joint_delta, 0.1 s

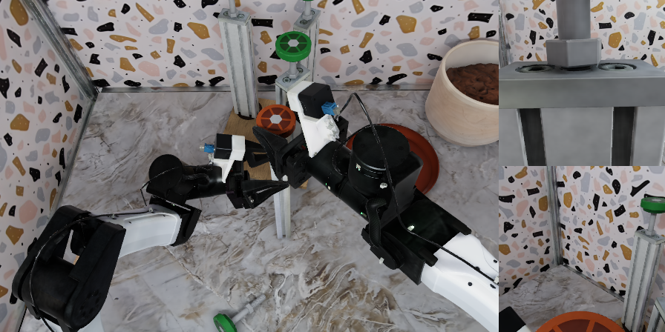R joints 39 82 69 9 -6 2, 358 7 382, 71 70 -6, 70 -71 -2, 58. L joints -22 111 53 77 62 -17, 357 7 248, 10 -98 16, -99 -10 1, 61. Camera 0 -10 853, 51 10 -85, 6 -100 -8

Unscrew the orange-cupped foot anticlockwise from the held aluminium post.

R396551542498101452460 L500508502518514493460
